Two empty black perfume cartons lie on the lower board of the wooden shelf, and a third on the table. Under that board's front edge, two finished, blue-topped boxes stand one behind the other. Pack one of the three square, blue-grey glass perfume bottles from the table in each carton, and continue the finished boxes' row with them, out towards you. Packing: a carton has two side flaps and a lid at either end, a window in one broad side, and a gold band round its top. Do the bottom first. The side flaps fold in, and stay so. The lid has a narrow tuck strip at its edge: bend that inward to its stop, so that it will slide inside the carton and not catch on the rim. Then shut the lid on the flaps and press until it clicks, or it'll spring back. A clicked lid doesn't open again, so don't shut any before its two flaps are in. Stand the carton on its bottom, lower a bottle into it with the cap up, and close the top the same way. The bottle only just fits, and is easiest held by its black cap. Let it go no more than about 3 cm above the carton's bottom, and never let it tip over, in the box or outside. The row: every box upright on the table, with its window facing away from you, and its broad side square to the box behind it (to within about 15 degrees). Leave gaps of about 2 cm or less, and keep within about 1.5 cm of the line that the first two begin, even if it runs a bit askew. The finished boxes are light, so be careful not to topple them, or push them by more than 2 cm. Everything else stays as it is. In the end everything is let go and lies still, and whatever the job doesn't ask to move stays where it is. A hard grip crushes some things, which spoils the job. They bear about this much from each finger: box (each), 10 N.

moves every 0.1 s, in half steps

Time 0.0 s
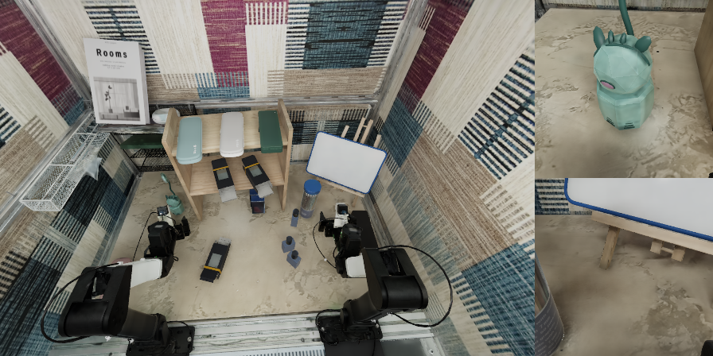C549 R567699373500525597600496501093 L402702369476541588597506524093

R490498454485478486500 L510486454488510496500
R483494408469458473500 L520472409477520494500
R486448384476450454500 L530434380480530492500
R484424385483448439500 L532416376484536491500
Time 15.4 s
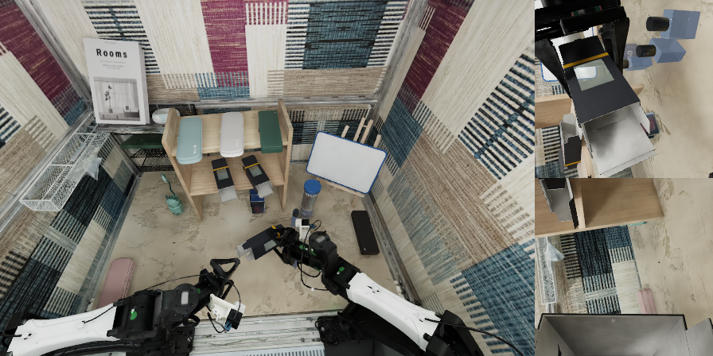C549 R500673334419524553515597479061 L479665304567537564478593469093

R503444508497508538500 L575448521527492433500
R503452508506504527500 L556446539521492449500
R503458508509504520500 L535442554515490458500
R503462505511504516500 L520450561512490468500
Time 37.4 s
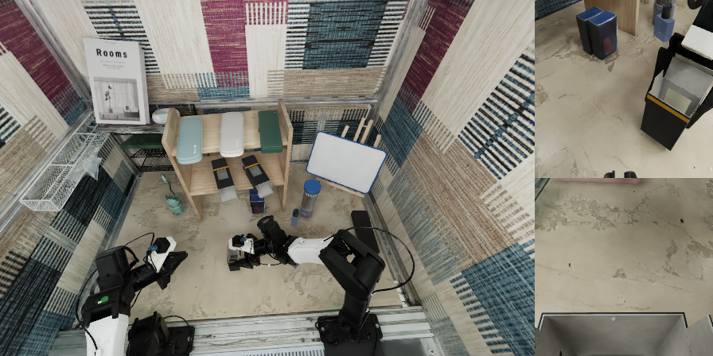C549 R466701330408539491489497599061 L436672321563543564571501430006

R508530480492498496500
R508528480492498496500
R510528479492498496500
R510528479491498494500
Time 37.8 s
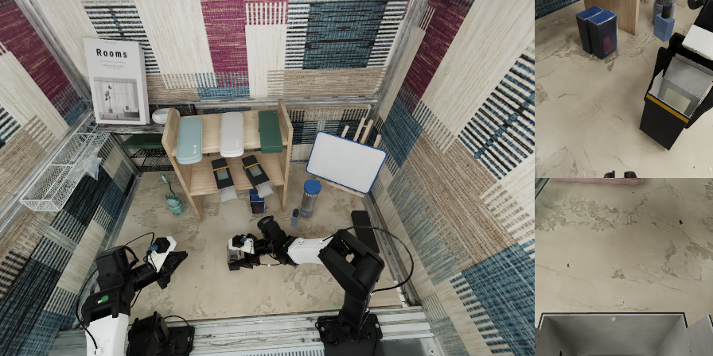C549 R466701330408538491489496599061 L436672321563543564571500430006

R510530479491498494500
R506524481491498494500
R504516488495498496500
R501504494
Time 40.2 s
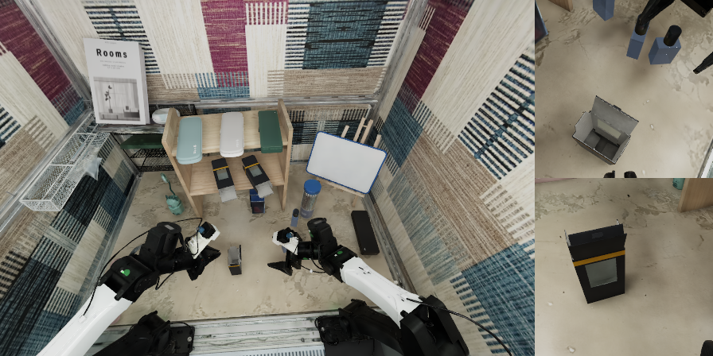C549 R505686328411541519521500598092 L465669320564567537560486421006

R641490498485556493500 L609538525463472528500
R641492493484554494500 L614534521472476529500
R637492491483552497500 L620522522483480529500
R632492484484548501500 L623518527490482528500
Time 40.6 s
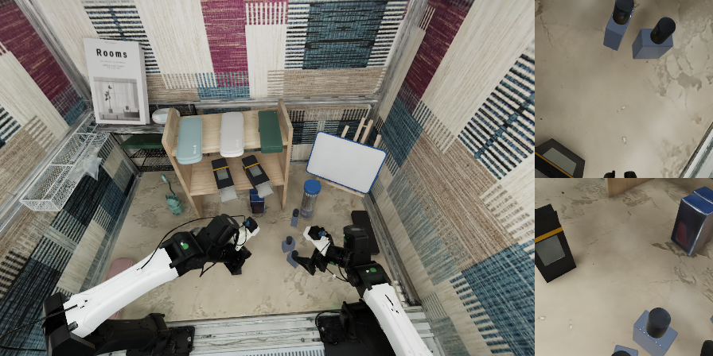C549 R529681331422542547553502585092 L488676322551582526565483426006

R628482485488546503500 L620542522499484530500
R625468487493546505500 L618566516503486532500
R626456493504544499500 L617594507504490534500
R627452498513544494500 L621608507505492533500
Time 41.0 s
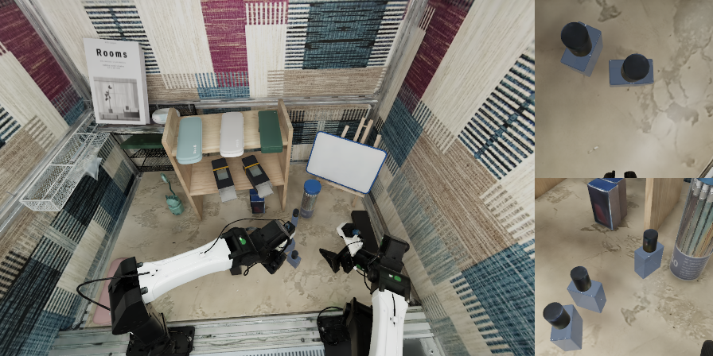C549 R554676333443543570579504561092 L512687323537589525567493426006

R577468496510524493500 L573574508506492523500
R524482489507504495500 L526536509506492513500
R487490487506490498500 L491496511506490505500
R488488489506492498500 L490480514507492500500
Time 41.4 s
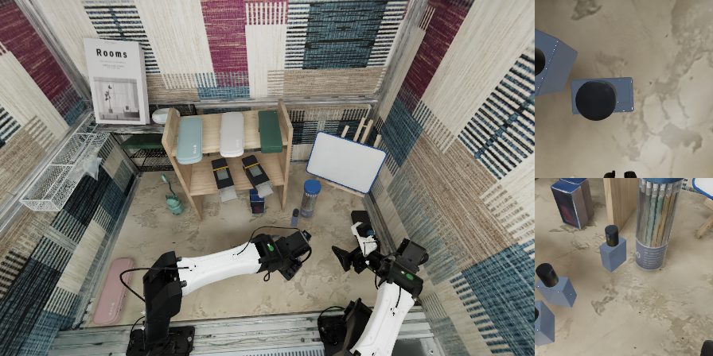C549 R562675332450543575584502555092 L520697322530592526568499426006

R493486493506494498500 L491480511506492501500
R495488496 L490482510504494499500
R496490498 L490484507
R499494498 L491488504
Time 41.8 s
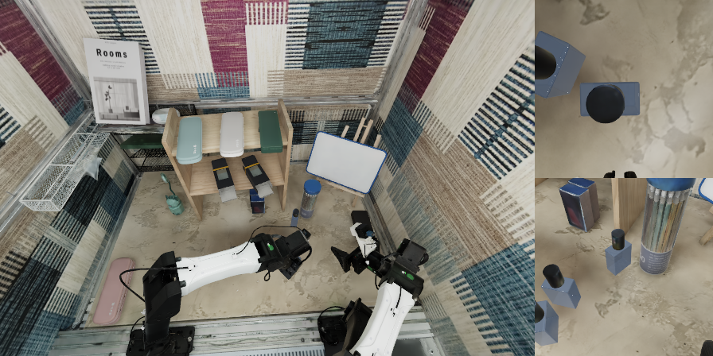C549 R561673332448541575582500557092 L519696323529591528569500428006

L492490503
L496492501
L497498499
hold
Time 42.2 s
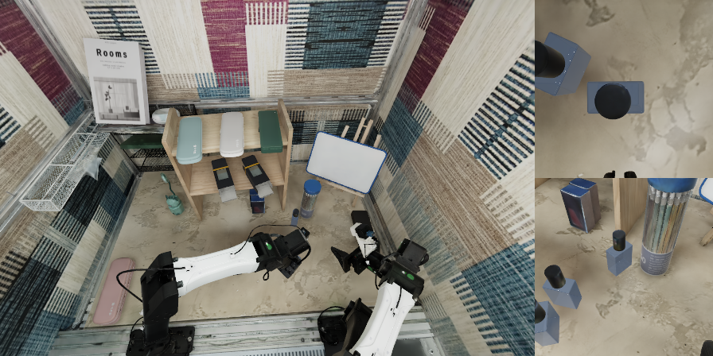C549 R561673331448541575582500557092 L519694324529591529570500428006

hold
hold
L512506514498500501540
L524512527499498503540
L539516543500496500525
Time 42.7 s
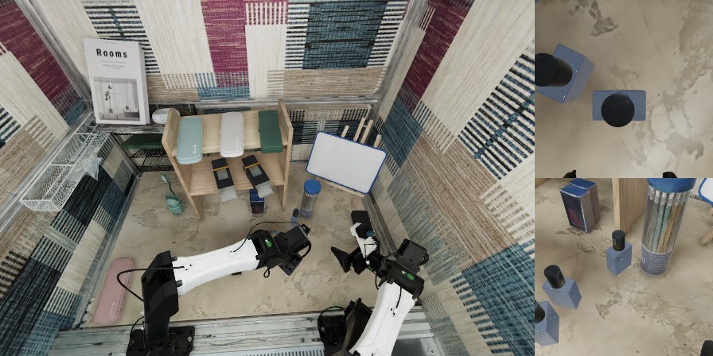C549 R561673331448541575582500557092 L521691326531590531571499429046

L545536544499498503505
L532550529496500508500
L522556519496500508500
L518554512497502507500
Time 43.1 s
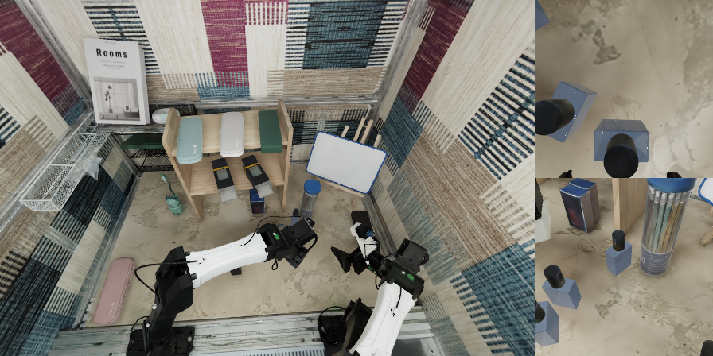C549 R561673331448541575582500557092 L525694332531590531572499431050

L515548507496502505500
L513550505
L515550504
L515552504
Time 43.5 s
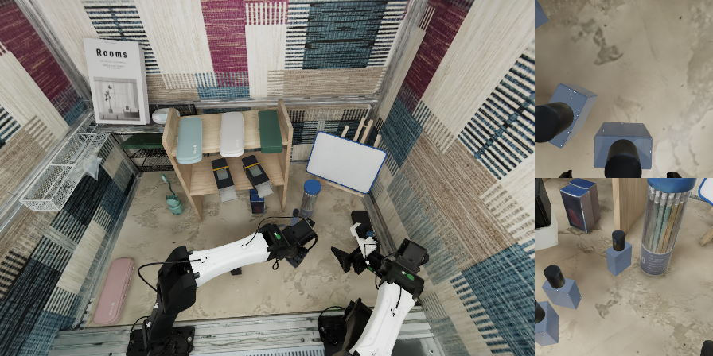C549 R561673331448541575582500557092 L525695333531590532573499431050

L510558500
L506566498497502507500
L502568496496504508500
L505566497496504508500
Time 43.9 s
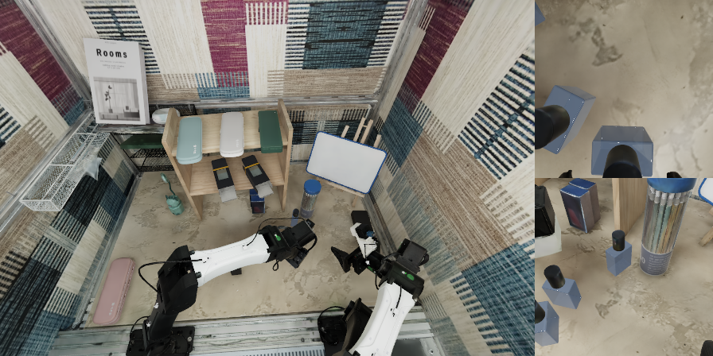C549 R561673331448541575582500557092 L525698333531590532573499431050

L505558497496504508500
L505554497497504507500
L505550497497504507500
L505548497497502507500
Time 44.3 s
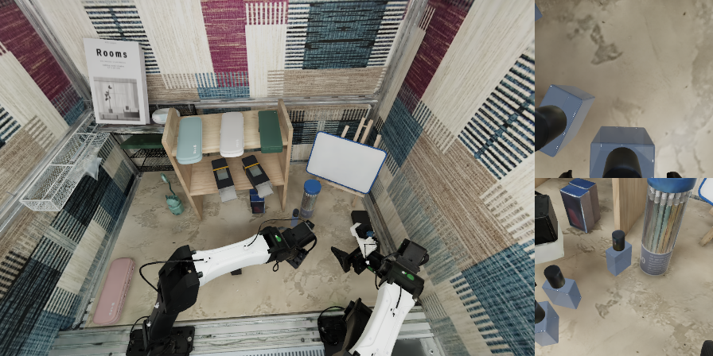C549 R561673331448541575582500557092 L525699333530590531573499431050

L505546497497504507500
L505546497497504507500
L502542496497502507500
L501528497496502505500
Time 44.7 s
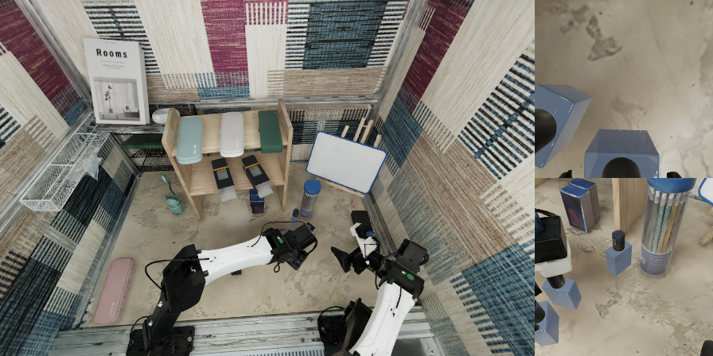C549 R561673331448541575582500557092 L526704333528591530573500431050

L502510499
L503496501
L503494498
L503494498
L503494498
L503494501
L503494501
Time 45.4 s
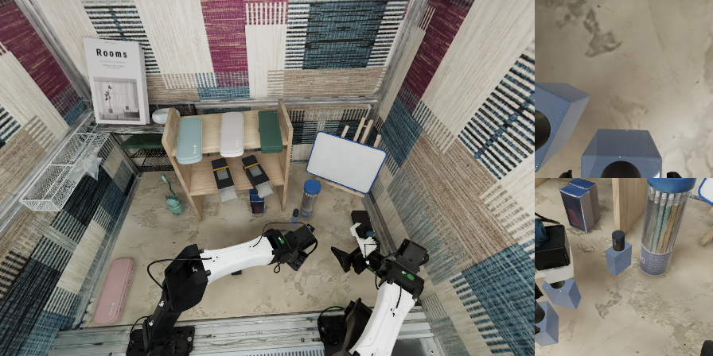C549 R561673331448541575582500557092 L526705332527592530572501431050

L503494501
L503494501
L503494501
L501494502
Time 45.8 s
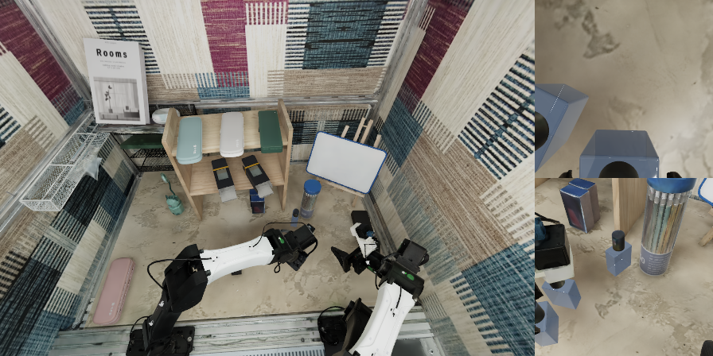C549 R561673331448541575582500557092 L526705332528591529572500431050

hold
hold
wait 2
L499500498500500500495
L499500498500500500495
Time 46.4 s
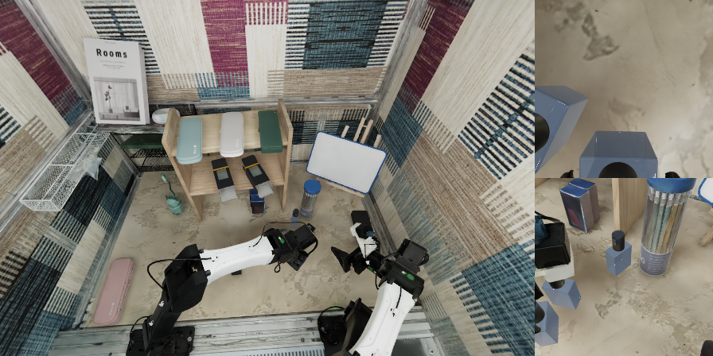C549 R561673331448541575582500557092 L526705332528591529572500431047

L499500498500500500492
L497500499500500500492
L497500499500500500492
L497500499500500500492
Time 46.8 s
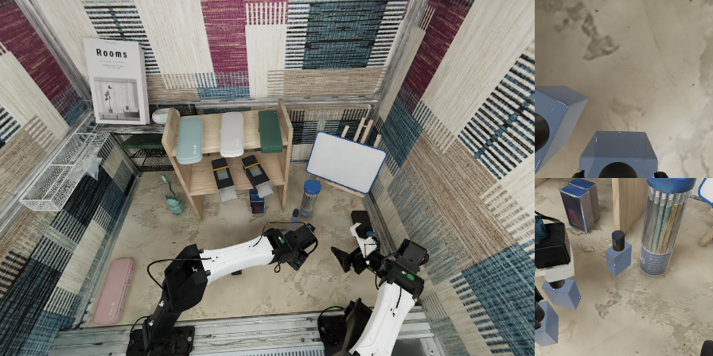C549 R561673331448541575582500557092 L526705332528591529572500431035

L499500498500500500492
L499500498500500500492
L497500499500500500492
L497500499500500500492
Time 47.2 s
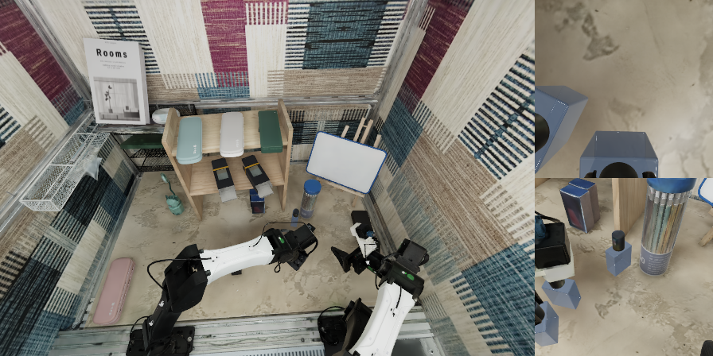C549 R561673331448541575582500557092 L526705332528591529572500431024

L497500499500500500492
L499500498500500500492
L499500498500500500495
L499500498500500500495
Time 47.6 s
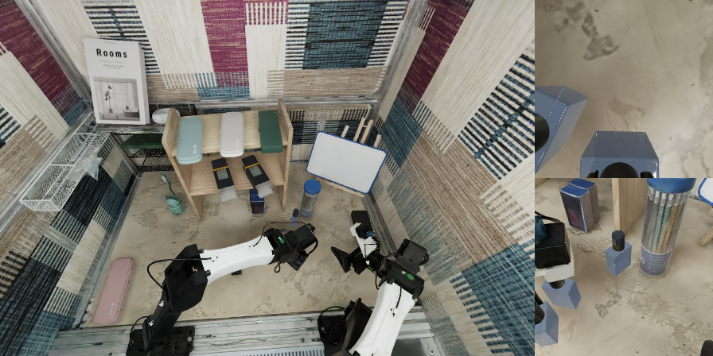C549 R561673331448541575582500557092 L526705332528591529572500431023

L494464499501500502506
L489426498
L476388497506500498500
L471354500512500489500
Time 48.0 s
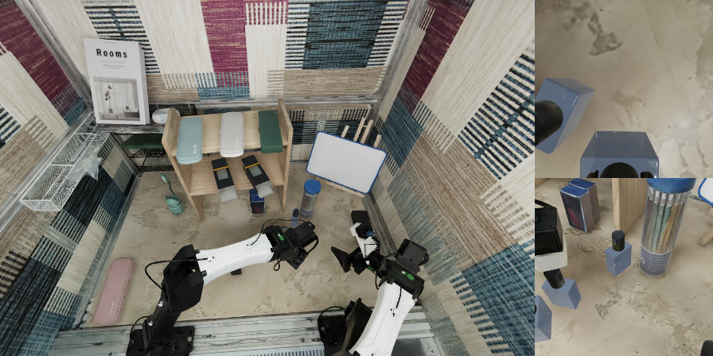C549 R561673331448541575582500557092 L524698332527592529572501430023

L457342498518500483500
L453340498519498482500
L452352497518500480500
L449368493516504481500
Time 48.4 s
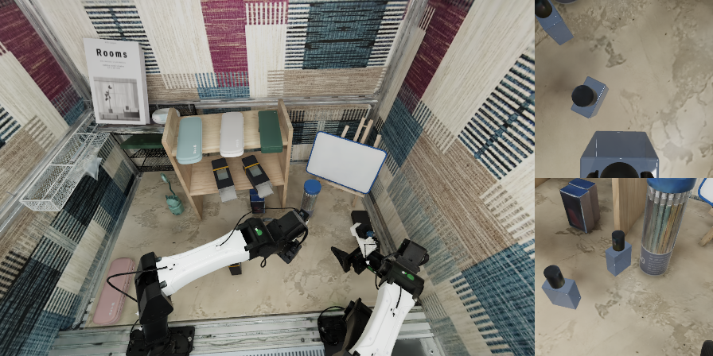C549 R561673331448541575582500557092 L518674330538585536571497430023

L438404491511512488500
L426434488507518493500
L427458485505522497500
L427478482502528499500
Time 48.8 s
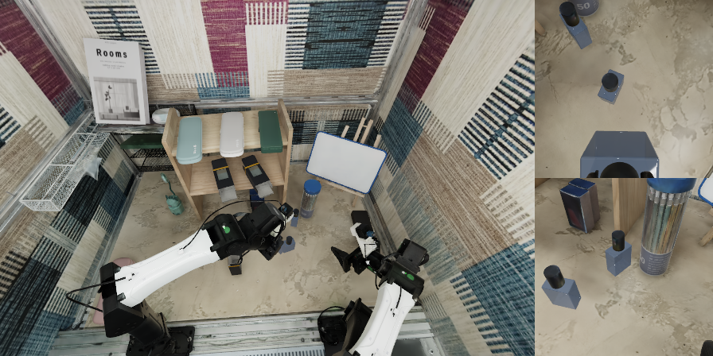C549 R561673331448541575582500557092 L506663329544582537566497425023

L428486479500534500500
L426494478500536500500
L424492474500538500500
L425492472499540498500
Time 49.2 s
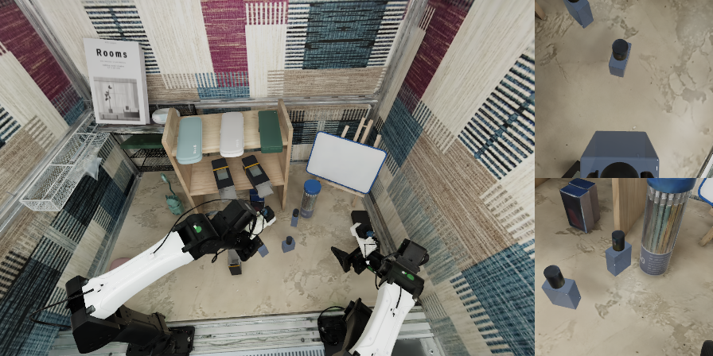C549 R561673331448541575582500557092 L492663326548583529556497417023

L426490470499542498500
L425494469497542499500
L426496466497544499500
L426498463497544499500
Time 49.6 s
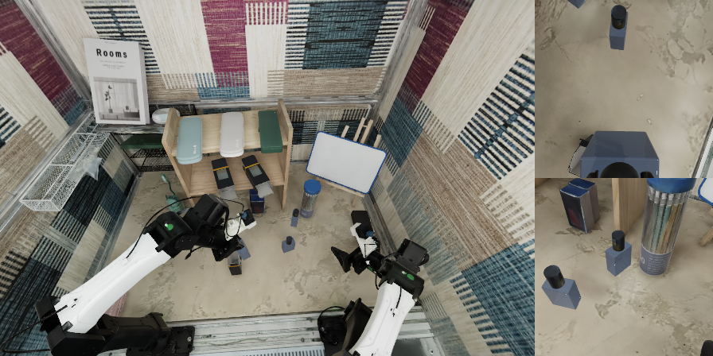C549 R561673331448541575582500557092 L478662324551583521543497410023

L426494480506540501500
L431492494512538504500
L438490506517534503500
L453492506517530503500
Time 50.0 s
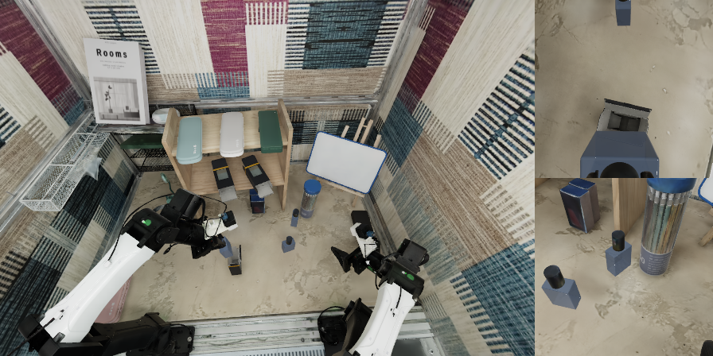C549 R561673331448541575582500557092 L465662326551584520532503405023

L471504493514524503500
L486514480509518503500
L494520477507512503500
L498514487508506502500
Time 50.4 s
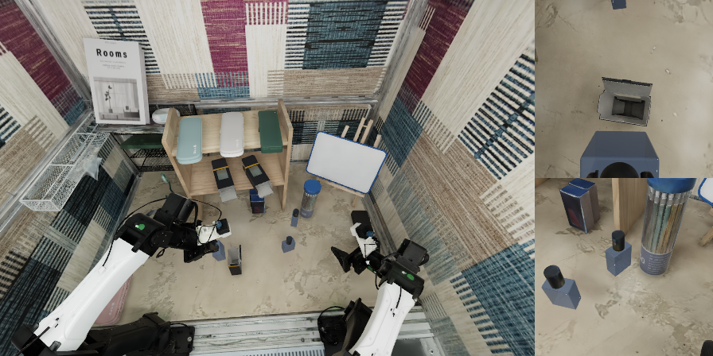C549 R561673331448541575582500557092 L460665323549585519525507403023

L498510497510502500500
L501506502510500500500
L501504502510500500500
L502504503510500500500
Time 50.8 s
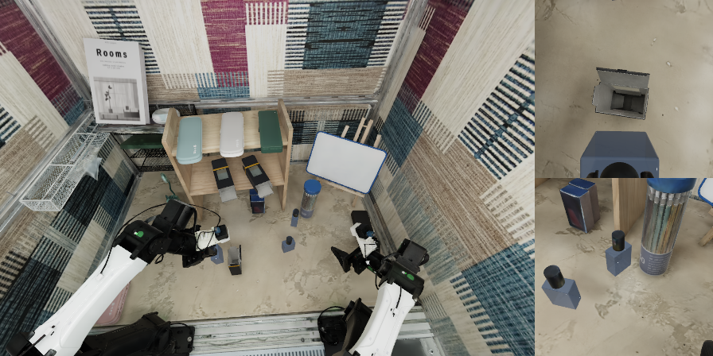C549 R561673331448541575582500557092 L459668321548585521525510404023

L499506503508500502500
L503500505507500500500
L506494508507500500500
L508492509506500498500
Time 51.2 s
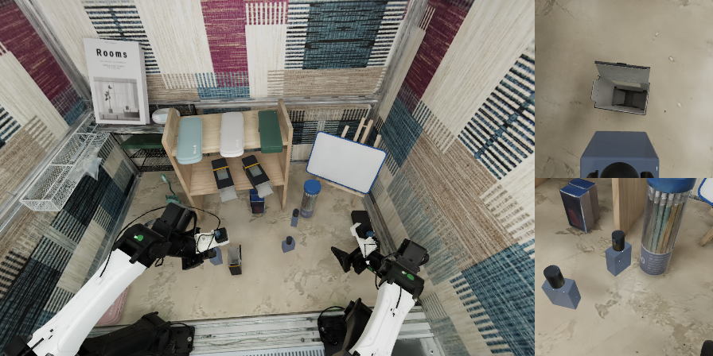C549 R561673331448541575582500557092 L458670321547586522525512404023

L507492507
L507492507
L507492507
L506492505
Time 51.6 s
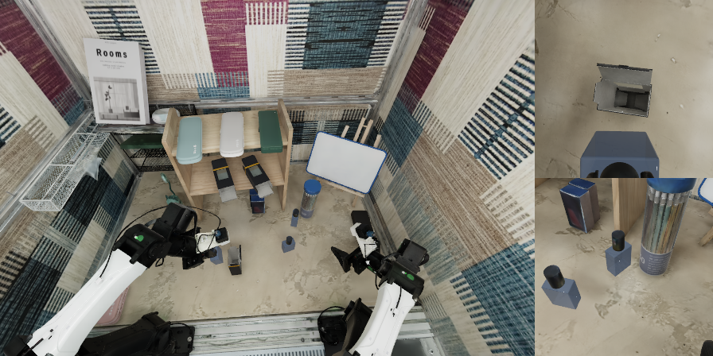C549 R561673331448541575582500557092 L459669321547585523524513404023

L505492504
L502494503
L502494503
L501496502
L501496502
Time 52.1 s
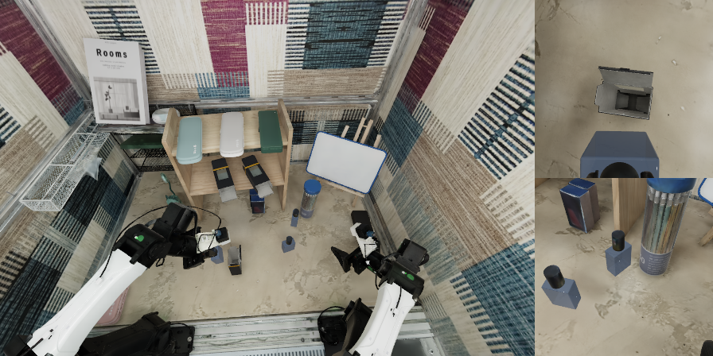C549 R561673331448541575582500557092 L459669322547585524525513404023

L501496502
L501496502
L501496502
L501496502
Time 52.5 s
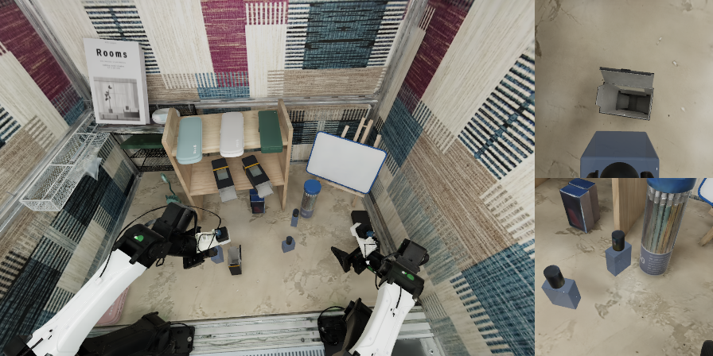C549 R561673331448541575582500557092 L459669322547585524525513404023

hold
hold
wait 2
L509504503497504502500
L522508507495508503500
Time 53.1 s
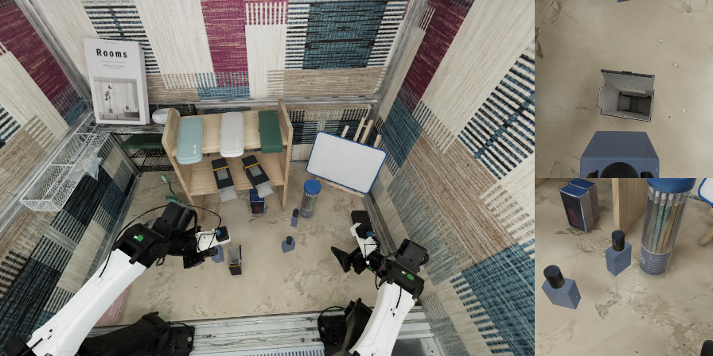C549 R561673331448541575582500557092 L460668322548585524524514404023

L531512510493510505500
L533518509492510506500
L528516510493510505500
L526510509495508503500
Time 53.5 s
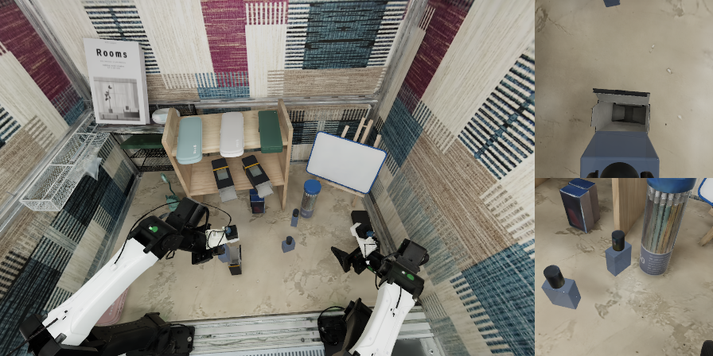C549 R561673331448541575582500557092 L465670324547587518519510402023

L521508510497508502500
L513506505497506502500
L512508504497506502500
L514508503497506502500
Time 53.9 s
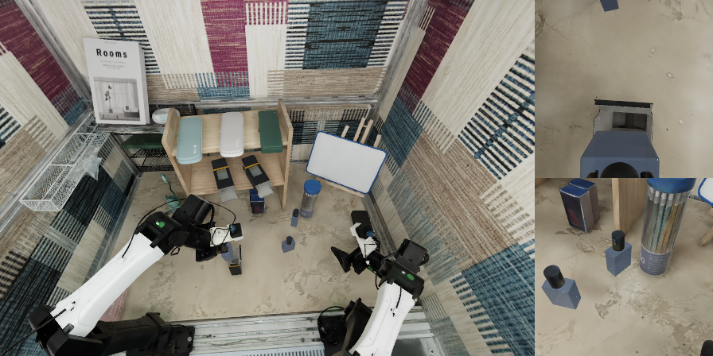C549 R561673331448541575582500557092 L468670325547587516517509402023

L517510503497508502500
L517510503495508503500
L512510504497506502500
L507508500498506501500
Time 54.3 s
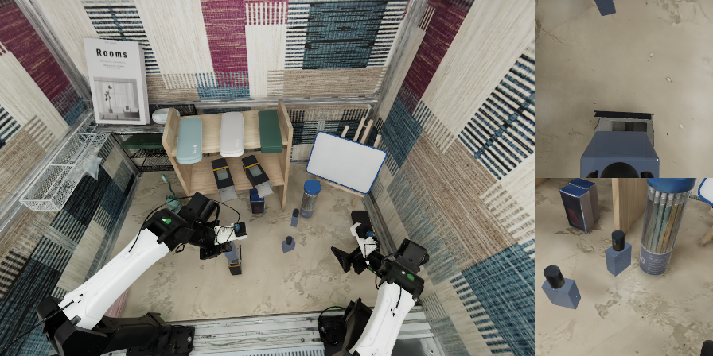C549 R561673331448541575582500557092 L470671326546588514515508401023

L502508496
L501506497
L501506497
L501506497
L501506497
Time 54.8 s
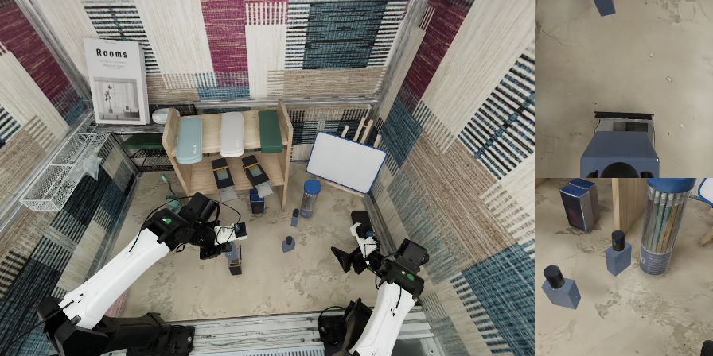C549 R561673331448541575582500557092 L470671326546587514514509401023

L501506497
L501506497
L501506497
L501504497
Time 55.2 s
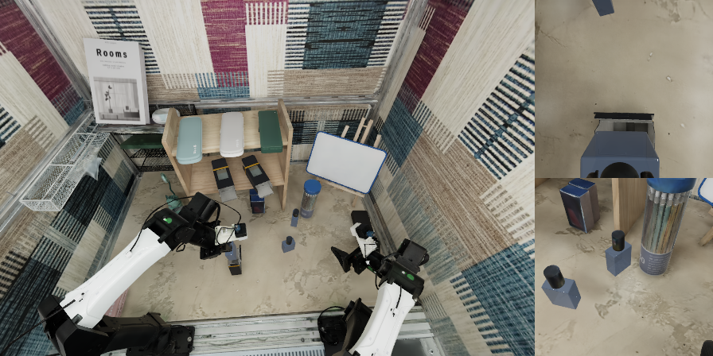C549 R561673331448541575582500557092 L470671326546588514513509401023

L501504497
L501502497
L499502498
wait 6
L499510498497500502500
L499516498496500505500
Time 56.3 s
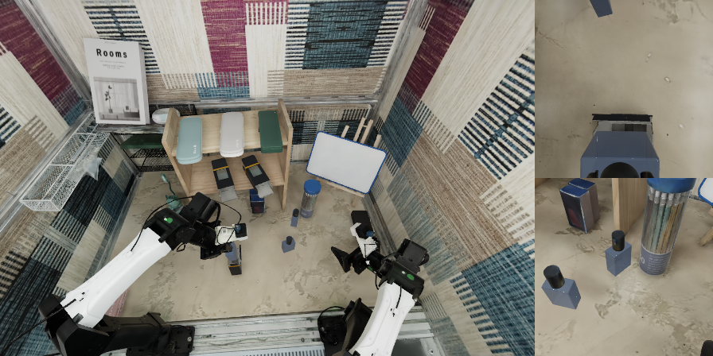C549 R561673331448541575582500557092 L470672326546588513512508401023

L500522500493500507500
L499524503493500507500
L499524503493500507500
L499522503493500507500
